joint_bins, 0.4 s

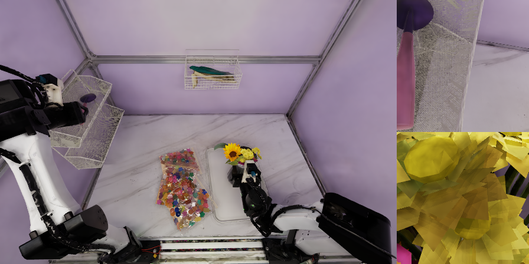R joints 53 83 13 68 54 0, 286 -138 163, 100 0 -2, 0 -100 3, 67. L joints 33 90 118 -67 23 11, 358 456 407, 82 5 -58, 13 -99 9, 46. Camera -54 58 795, 64 -1 -77, -1 -100 1

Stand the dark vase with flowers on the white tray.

128 126 128 126 127 129 254 128 128 128 128 128 128 128
